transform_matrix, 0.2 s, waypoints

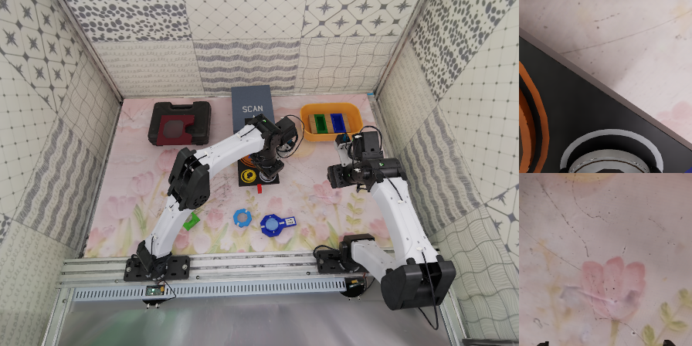R 229 -280 177, 46 10 -88, 21 -98 0, 62. L 290 -57 96, 3 -4 -100, -78 -63 0, 46. Camera -187 -10 941, 49 -2 -87, -4 -100 0
right matrix: 0.864 0.210 0.458 0.229 0.184 -0.978 0.101 -0.280 0.470 -0.003 -0.883 0.177; gripper: 0.062
left matrix: 0.626 -0.779 0.032 0.290 -0.778 -0.627 -0.041 -0.057 0.052 0.001 -0.999 0.096; gripper: 0.046

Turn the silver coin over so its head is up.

right matrix: 0.864 0.209 0.459 0.229 0.182 -0.978 0.102 -0.280 0.470 -0.004 -0.883 0.177
left matrix: 0.625 -0.779 0.037 0.290 -0.778 -0.626 -0.047 -0.058 0.060 0.001 -0.998 0.095; gripper: 0.040
